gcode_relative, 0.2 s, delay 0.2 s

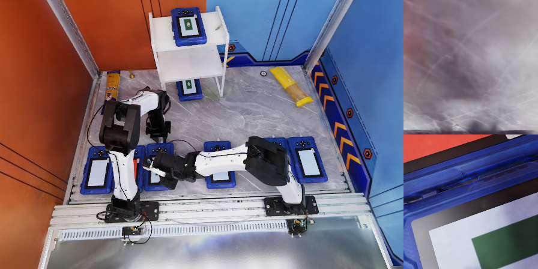R 130 193 41, 17 53 -83, 95 -32 -1, 0. L 306 209 18, -25 -1 -97, 2 -100 1, 27. Camera -179 48 912, 50 -2 -87, -4 -100 0

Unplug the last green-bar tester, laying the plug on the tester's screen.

T2 G91 G1 X0.0 Y0.0 Z0.0 A0.0 B0.0 C0.0 S14.4
